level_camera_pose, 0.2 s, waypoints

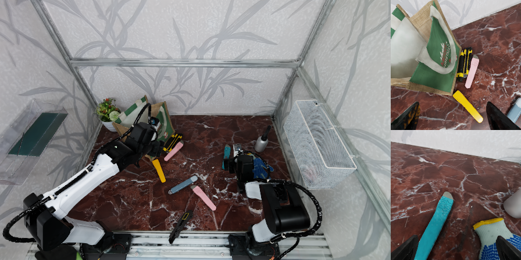R 214 848 501, 1 48 87, 99 -13 6, 95. L -184 669 478, 9 66 74, 94 19 -28, 80. Camera 929, 0 78 63, 100 0 0
R553712375501548587599487506095 L454667370509566574594519472080

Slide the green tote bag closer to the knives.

L454663383511566574593519470055
